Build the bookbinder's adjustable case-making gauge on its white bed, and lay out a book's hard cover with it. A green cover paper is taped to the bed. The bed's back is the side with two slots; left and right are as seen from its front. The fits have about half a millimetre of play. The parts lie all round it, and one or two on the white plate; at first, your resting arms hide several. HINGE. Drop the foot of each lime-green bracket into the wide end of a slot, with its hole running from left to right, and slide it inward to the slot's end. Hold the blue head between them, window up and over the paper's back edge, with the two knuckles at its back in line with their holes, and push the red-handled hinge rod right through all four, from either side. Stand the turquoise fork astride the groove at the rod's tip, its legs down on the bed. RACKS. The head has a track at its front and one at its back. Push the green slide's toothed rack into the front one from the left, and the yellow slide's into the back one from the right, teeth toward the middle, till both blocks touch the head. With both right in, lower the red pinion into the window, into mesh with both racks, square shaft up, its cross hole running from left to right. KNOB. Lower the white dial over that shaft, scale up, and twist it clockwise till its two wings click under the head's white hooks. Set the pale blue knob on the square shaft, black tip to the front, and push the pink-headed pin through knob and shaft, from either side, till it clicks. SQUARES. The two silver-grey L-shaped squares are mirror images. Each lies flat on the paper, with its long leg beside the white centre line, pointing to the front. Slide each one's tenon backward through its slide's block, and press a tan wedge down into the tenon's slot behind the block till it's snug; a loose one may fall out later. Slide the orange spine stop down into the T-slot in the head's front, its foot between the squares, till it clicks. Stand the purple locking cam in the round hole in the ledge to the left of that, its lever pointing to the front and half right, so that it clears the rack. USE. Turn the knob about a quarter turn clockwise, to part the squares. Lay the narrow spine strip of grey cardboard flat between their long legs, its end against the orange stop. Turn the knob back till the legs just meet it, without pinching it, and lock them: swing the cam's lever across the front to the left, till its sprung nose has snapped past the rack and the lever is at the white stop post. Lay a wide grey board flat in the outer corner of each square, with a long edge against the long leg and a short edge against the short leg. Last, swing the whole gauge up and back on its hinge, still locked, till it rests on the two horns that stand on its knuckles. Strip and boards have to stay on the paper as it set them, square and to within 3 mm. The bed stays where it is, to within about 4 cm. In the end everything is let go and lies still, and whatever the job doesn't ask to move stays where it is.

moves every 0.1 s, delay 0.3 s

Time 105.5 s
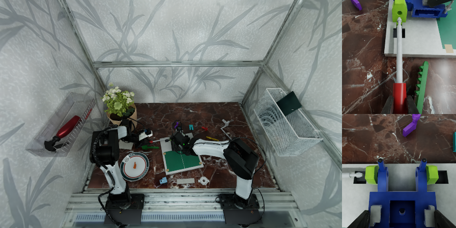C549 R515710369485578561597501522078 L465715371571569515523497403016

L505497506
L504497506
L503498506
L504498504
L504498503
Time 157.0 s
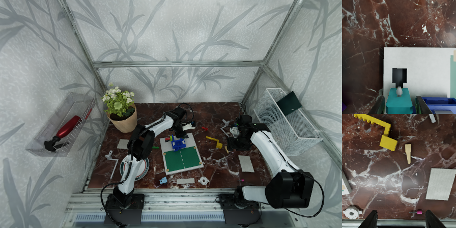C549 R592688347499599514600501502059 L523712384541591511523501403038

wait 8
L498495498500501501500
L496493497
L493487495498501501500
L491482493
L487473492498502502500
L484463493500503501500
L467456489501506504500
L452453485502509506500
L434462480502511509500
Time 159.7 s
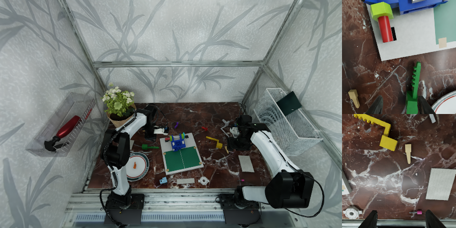C549 R592688347499599514600501502059 L467702371514599504501504400043

L487514490499503502500
L498504496
L500499498
L501496498
L501495497
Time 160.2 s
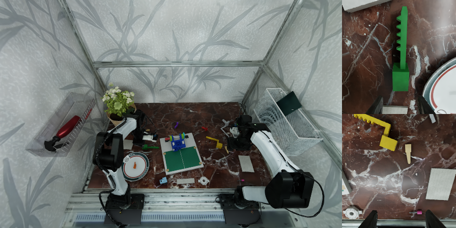C549 R592688347499599514600501502059 L454710366507600500497501400043

L500495496
L500495495
L500495496
L500495496
L500496496
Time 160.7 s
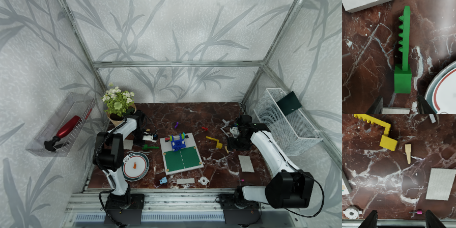C549 R592688347499599514600501502059 L454710366508600502497502400043

L500497497
L500500497
L500501498
hold
hold
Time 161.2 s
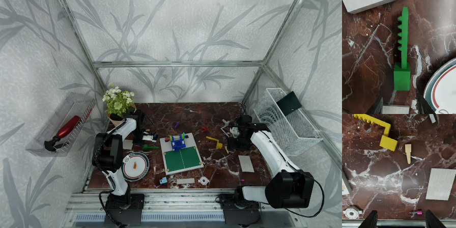C549 R592688347499599514600501502059 L454709366508600502496502400043

hold
L501506503501499500500
L502511506502499500500
L503518506
L504524507
L504526506
L503527505500499500500
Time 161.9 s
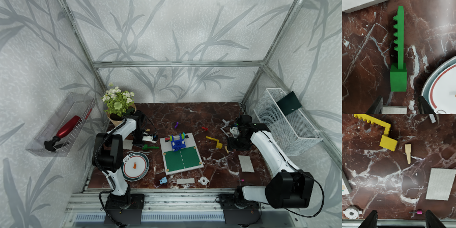C549 R592688347499599514600501502059 L454710365508600501496502400043

L502523503
L501520502498499500500
L501515502
L502512502
L501509502
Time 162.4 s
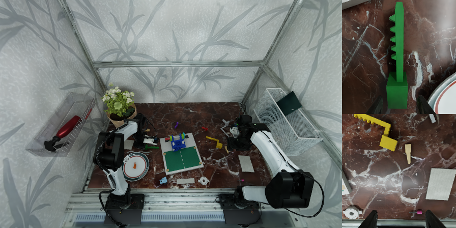C549 R592688347499599514600501502059 L454716364508600502496502400043

L501508502
L501508502
L501508502
L501508502
L501505502
L501502501
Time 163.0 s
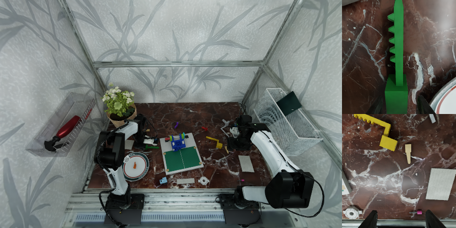C549 R592688347499599514600501502059 L454718365508600501496501400043

hold
hold
hold
hold
L500500500500500500460
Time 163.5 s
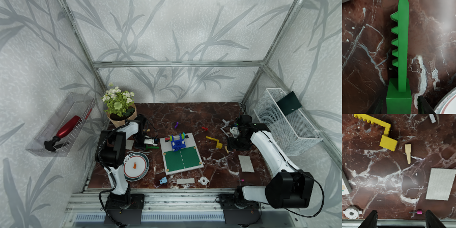C549 R592688347499599514600501502059 L455719365508600500497501400043

L500500500500500500460
L500500500500500500477
L500500500500500500477
L500500500500500500477
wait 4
L500492498499497500490
L499485495498493501490
L515478486499483501490
L532472479501474500490
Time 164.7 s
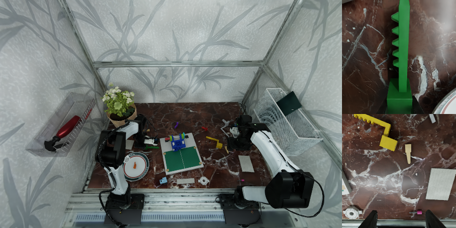C549 R592688347499599514600501502059 L455719365508600501497501400024

L545477478503475500490
L547487477503477500490
L534497486501484501490
L524500494501490501490
L515498504503494501490
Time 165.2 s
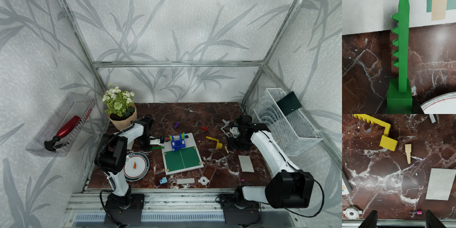C549 R592688347499599514600501502059 L468715358508600501516499401024

L510498508503497501490
L506498510503499501490
L504496510503500500490
L502494510504499500490
L501494510504499500490
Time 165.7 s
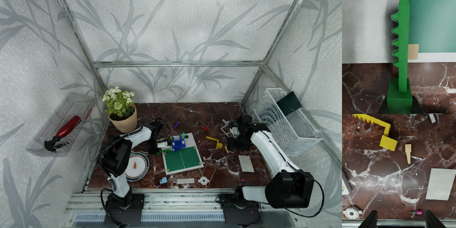C549 R592688347499599514600501502059 L475716354506600499522497403024

L501494510504499500490
L501494510504500500490
L501495509503500500490
L500496506
L500498503
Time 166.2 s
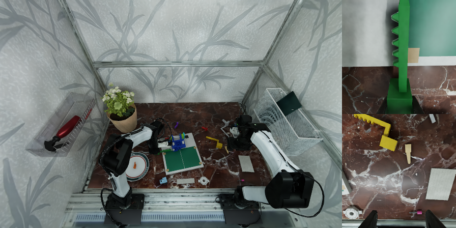C549 R592688347499599514600501502059 L476716354506600499522498403024

hold
hold
hold
L501500500
L502500500500500501490
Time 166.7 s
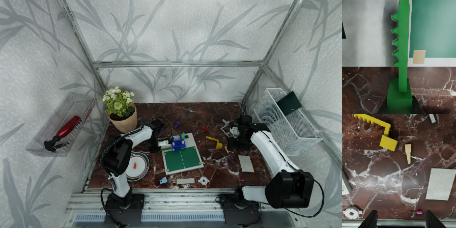C549 R592688347499599514600501502059 L476715356506600502522500403024

L504501500
L505501500
L505502499
L505502499
L505501499
L506501499
L506501499
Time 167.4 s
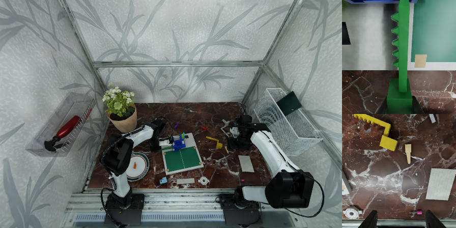C549 R592688347499599514600501502059 L478715357506600503522501402024

L506501499
L505501500
L505501500
L504500500
L502500499
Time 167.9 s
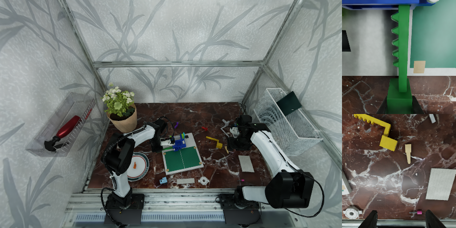C549 R592688347499599514600501502059 L480715357505600502522501402024

hold
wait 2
L506501501500499498490
L512501503501499496490
L516501503500499496490
L520501504500499497490
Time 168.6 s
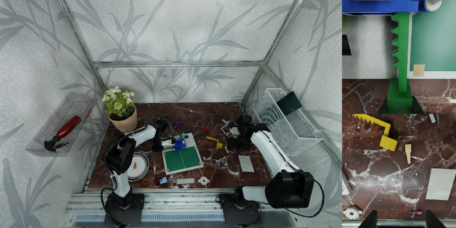C549 R592688347499599514600501502059 L481715358505600502522501402024

L522501504500499497490
L522500504
L520500504
L520500504
L521500503
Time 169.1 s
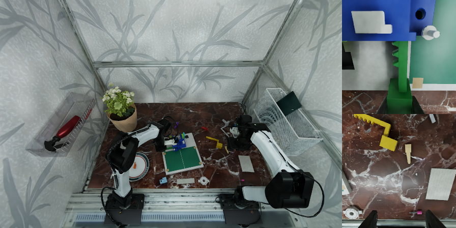C549 R592688347499599514600501502059 L487715359506600503522501402024

L520500503
L520500504
L520500504
L516499504500500498490
L512499503
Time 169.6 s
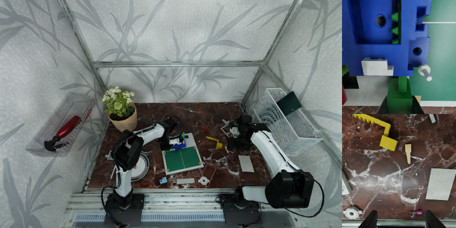C549 R592688347499599514600501502059 L494715360507600503522501402024

L506499502
L505499501
L504499501
L504499501
L504499501
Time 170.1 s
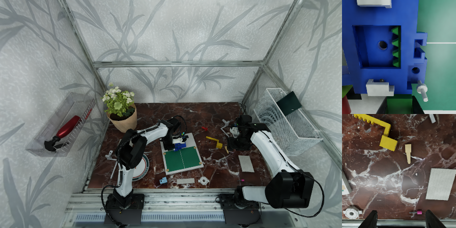C549 R592688347499599514600501502059 L498715361507600503522501402024

L504499502
L504499502
L503500501
L502500501
L502500501
L502500501
L502500501
L502500501
L502500501
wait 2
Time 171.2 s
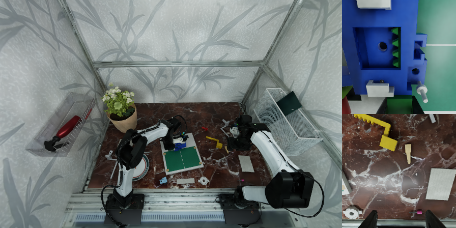C549 R592688347499599514600501502059 L499715361508600502522501403024

hold
L500500501501500499514
L500500501500500499513
L500500501500500500512
L496501496
L495501494498500503500
L494501495498500503500
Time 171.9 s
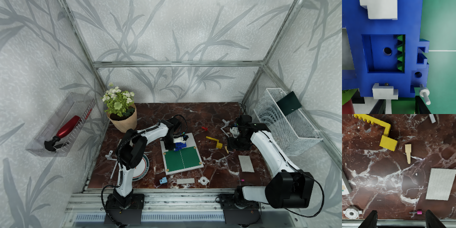C549 R592688347499599514600501502059 L500715363511599505522502403035

L494501495498500502500
L495501496
L496500497
L497500497
L498500498
hold
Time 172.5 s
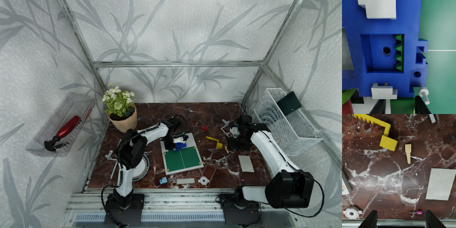C549 R592688347499599514600501502059 L500715362510599503522501403035

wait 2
R497503509501488499500 L497497498500500501500
R493507518502475499500 L496494497499500502500
R491511526502462498500 L495488496
R491513531502455498500 L495481496499500502500
R490511532503452499500 L496471500500496500500
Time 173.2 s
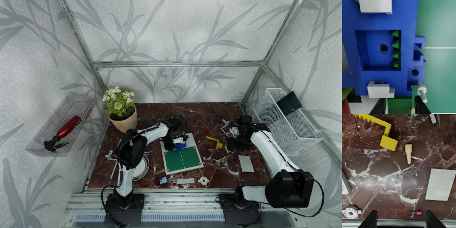C549 R592689348499599513600500509059 L499715361509600502522500403035

R489511530502451500500 L496462503502493499500
R489511528502450500485 L482456501504481498500
R489512527502450500485 L466454497504469498500
R489514527502451500491 L450461493504460498500
R488517527502452500500 L441472489502455499500
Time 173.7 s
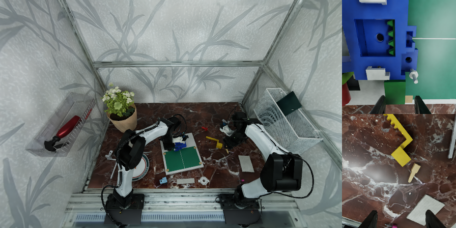C549 R590695357496599510585499553056 L497710360507600500525498403035

R488521524501458500500 L442483486501454500524
R488525520501463501500 L444488485500454500524
R489524512500477502500 L447488486501455500514
R490521505500488502500 L447487486501455499500
R490513500499495502500 L446486486501456500500
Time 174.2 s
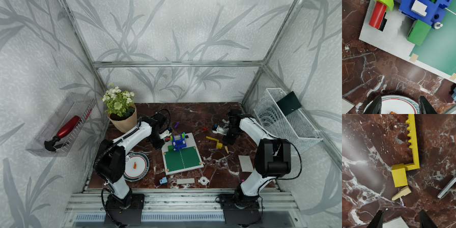C549 R588702367493600506547498588044 L478697355507600507567501426052

R491509495498497502500 L445486484501457500500
R492508492497497502500 L445487484501461500500
R492508492496497502500 L446487484501465500500
R493507492496497502500 L455489489501474500500
R493507492497497502500 L464491493502481501500
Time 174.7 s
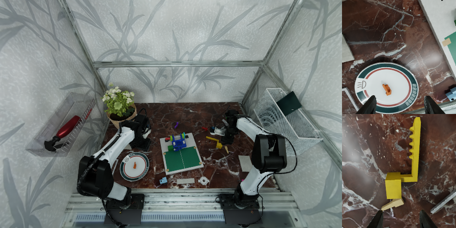C549 R587707370493600506536496593044 L454692348503599511597500477059

R492506492497497502500 L479496496501490501500
R493506493497498502500 L489498497501495501500
R495503496498499502500 L496499499
R498502497 L497499500
R500501497 L497499500
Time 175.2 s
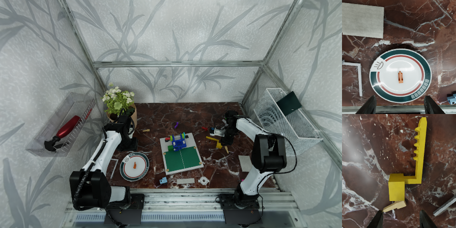C549 R586708369492600505534498594044 L442688345500599513600499501059

R500501498 L497499500
L497499500
L497499501
L498499501
hold
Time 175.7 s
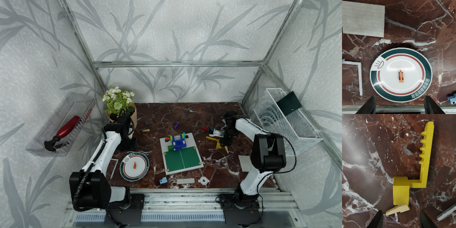C549 R585709368491600503533500594044 L441688345500599513600500501059

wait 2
R500504503501500499500
R500509506502501499500
R500517506
R499523506
R499522505
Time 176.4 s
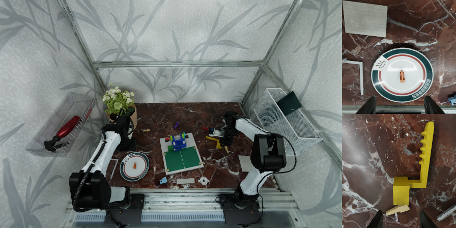C549 R585709368491600503533500594044 L441688345499599513600500502059

R498519506
R498513506502500500500
R499510504
R499507504
R499504503
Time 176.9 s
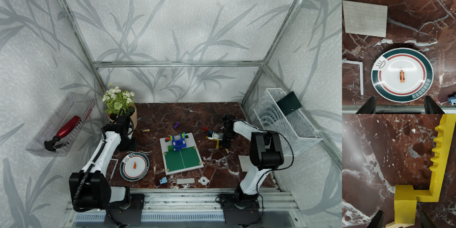C549 R585717367491600502533501594044 L441688345499599513600500502059

R499501505
R499501505
R499501504
R499501504
R499500503
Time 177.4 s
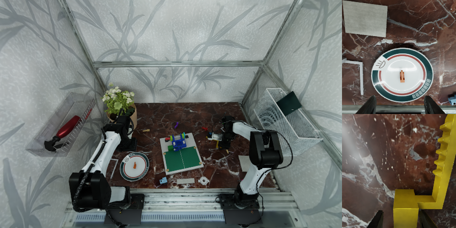C549 R585719368491600502533501594044 L441688345499599513600500502059

hold
hold
hold
hold
R501500500499501499460
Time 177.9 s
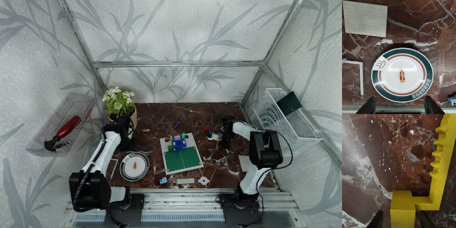C549 R584719368491599504533500594044 L441688345499599513600500502059

R501500500499501499460
R501500500499500499476
R501500500500500499477
R501500500500500499477
R501500500500500499477
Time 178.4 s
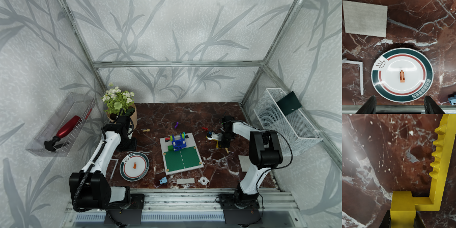C549 R584719368491599503534500594024 L441688345499599513600500502059

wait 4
R501493495497499500490
R502486490495498500490
R485477497496486500490
R468470506499474500490
R449477516502464501490
R441490518502460501490
R446503512500465500490
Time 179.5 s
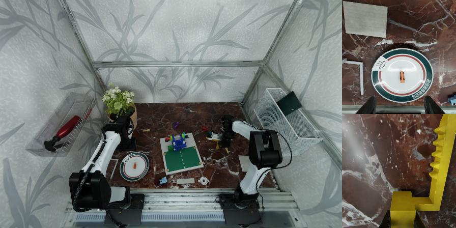C549 R581715369492600499525503597024 L441688345499599513600500502059

R452506507500471500490
R465502503501482501490
R474497502502489501490
R483496502502495501490
R487496502501497501490
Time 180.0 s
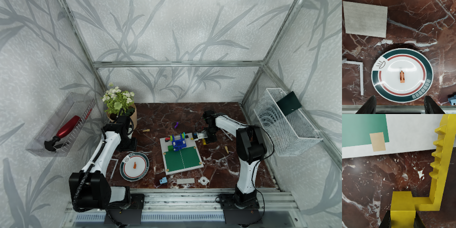C549 R559715373493600497485502599024 L441688345499599513600500502059

R492496502
R496495503
R499495503
R500495502
R500495502
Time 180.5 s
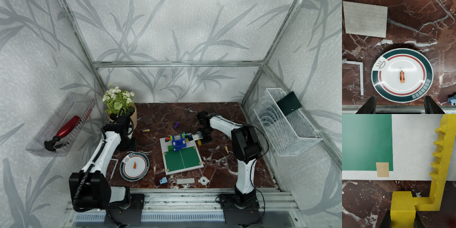C549 R553716373493600497477501597024 L441688345499599513600500502059

R500495502
R500495502
R500496502
R500497501
R500497500
R500498500
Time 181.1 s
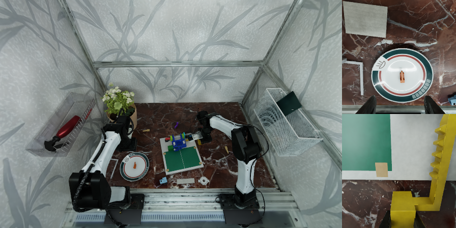C549 R552715373493600497477501597024 L441688345499599513600500502059

R500498501
R499498500
R499498500
R499498500
R499498500
R499498500
R499498500
R499498500
R497498500
R494498500501501501490
R493498500
R493498500
R491498499
R490498499
R490498500
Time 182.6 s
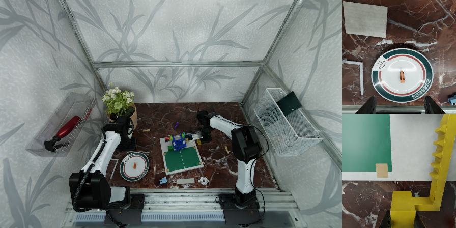C549 R552715373492600497478501598024 L441688345499599513600500502059

R491498500
R491498501
R491498500
R491498500
R493499501
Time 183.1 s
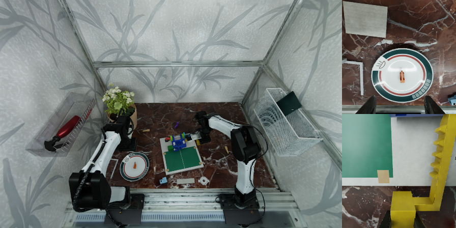C549 R550715372492600497479501598024 L441688345499599513600500502059

R495499501
R495499501
R495499501
R496499501
R496499502
R498499502
R499500502
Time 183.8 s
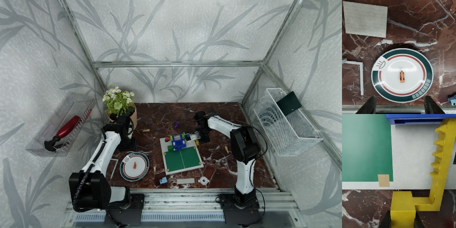C549 R548715372492600497479501598024 L441688345499599513600500502059

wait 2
R494501501500499502490
R489501500500500504490
R484501498500500503490
R480502496
R478502495
R477502496
